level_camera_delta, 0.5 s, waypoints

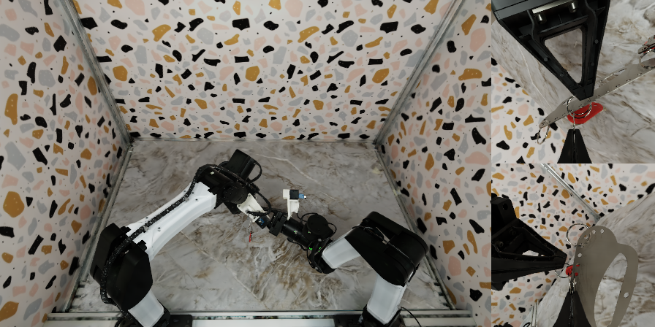R 61 726 415, -85 -5 52, 31 76 58, 2. L 29 694 439, 36 85 38, -69 52 -50, 2. Camera 875, 2 77 64, 100 -2 0

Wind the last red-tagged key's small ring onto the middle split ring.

R498502493482486512498 L497511487488507523498
